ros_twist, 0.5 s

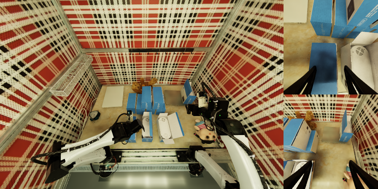R 264 -305 285, 78 0 -62, 0 -100 0, 92. L 195 125 143, 61 -9 -79, 0 -99 11, 68. Camera -50 53 799, 63 0 -77, -1 -100 -1

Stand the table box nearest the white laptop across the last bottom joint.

right_twist: {linear: {x: 0.000, y: 0.000, z: 0.000}, angular: {x: 0.00, y: 0.00, z: 0.00}}
right_gripper: {position: 0.092}
left_twist: {linear: {x: -0.001, y: 0.023, z: -0.006}, angular: {x: -0.09, y: 0.00, z: 0.03}}
left_gripper: {position: 0.093}
